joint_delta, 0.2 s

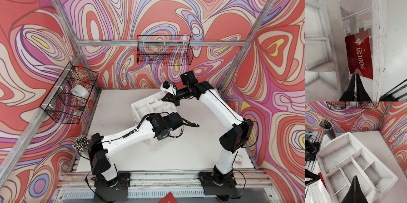R joints 27 107 112 -56 -42 -41, 363 6 300, 11 82 -56, 99 -13 1, 0. L joints -64 94 90 -71 -29 9, 228 36 212, 53 3 -85, -78 -38 -50, 3. Camera -123 75 879, 63 -1 -77, -1 -100 0

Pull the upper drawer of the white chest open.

R515638697384468445500 L493481448577495482499
